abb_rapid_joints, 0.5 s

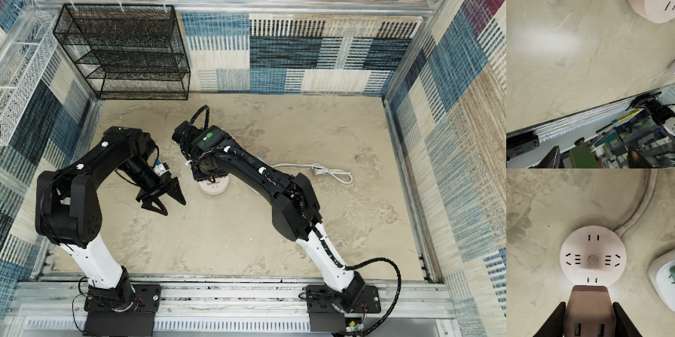R joints 51 134 130 -72 9 35, 342 74 114, 24 8 -97, 24 -97 -2, 39. L joints -7 105 76 -85 36 -11, 231 175 117, -42 -54 -73, 31 -84 44, 60. Camera -94 -49 938, 48 0 -88, 0 -100 1
T_ROB_R: MoveAbsJ [51.3,133.9,129.7,-72.0,8.7,35.4], vmax, fine, tool0;
T_ROB_R: g_MoveTo 39.1;
T_ROB_L: MoveAbsJ [-7.0,105.4,75.7,-85.1,36.1,-10.6], vmax, fine, tool0;
T_ROB_L: g_MoveTo 59.5;

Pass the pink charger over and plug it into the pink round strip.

T_ROB_R: MoveAbsJ [51.4,137.1,129.8,-71.9,9.2,34.7], vmax, fine, tool0;
T_ROB_R: g_MoveTo 0.0;
